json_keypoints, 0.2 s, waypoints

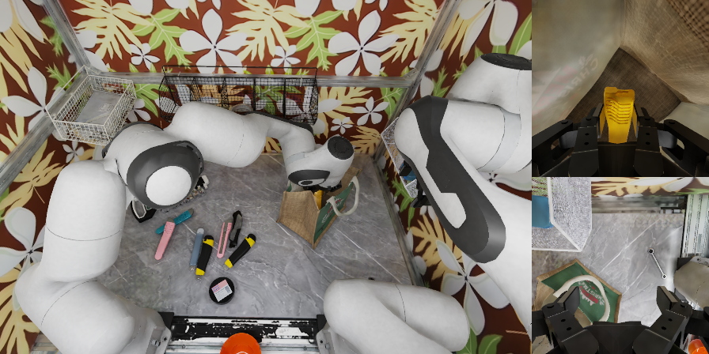R 270 -411 381, 4 -2 -100, -100 0 -4, 85. L 445 -249 121, 28 -2 -96, 3 -100 2, 31. Camera -114 -61 887, 63 0 -77, 2 -100 1
{"right": {"points": [264.7, -409.5, 500.6, 322.3, -411.2, 383.0, 217.5, -411.5, 378.5]}, "left": {"points": [411.6, -247.5, 236.7, 445.6, -274.7, 122.0, 444.1, -224.0, 120.7]}}

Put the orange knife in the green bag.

{"right": {"points": [264.5, -410.0, 500.9, 322.1, -411.8, 383.2, 217.3, -412.1, 378.7]}, "left": {"points": [410.9, -248.2, 223.2, 444.5, -260.6, 108.2, 443.9, -240.6, 107.6]}}
